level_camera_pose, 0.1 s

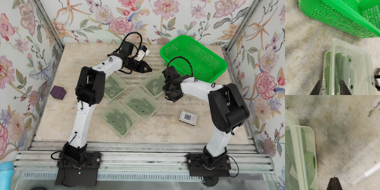R 162 842 500, -2 94 34, 58 29 -76, 2. L 45 801 643, 82 56 10, 49 -61 -62, 24. Camera 885, 1 86 51, 100 -1 0
R540711375498594534558529424002 L511700411582556510549439438024

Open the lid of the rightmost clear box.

R539709378496592538558533425002 L512703411581556513551441438024
